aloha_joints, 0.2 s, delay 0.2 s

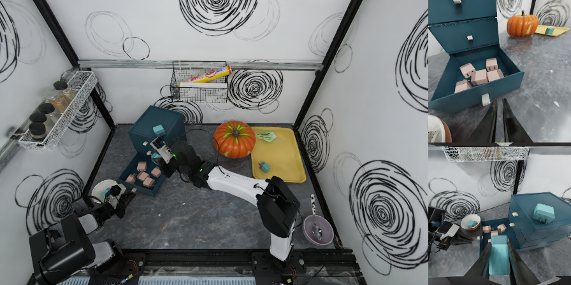R joints 54 105 82 4 -5 -2, 324 161 256, 48 81 -34, 86 -51 0, 26. L joints 37 74 11 9 65 54, 252 301 72, 74 -57 -34, -63 -78 -6, 10. Camera -122 -52 887, 64 -1 -77, -1 -100 1
[0.648, 1.283, 0.194, 0.165, 1.128, 0.934, 0.11, 0.936, 1.827, 1.424, 0.063, -0.089, -0.032, 0.28]

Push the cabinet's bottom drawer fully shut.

[0.640, 1.350, 0.163, 0.225, 1.140, 0.913, 0.11, 0.862, 1.862, 1.610, -0.106, -0.051, -0.004, 0.00]
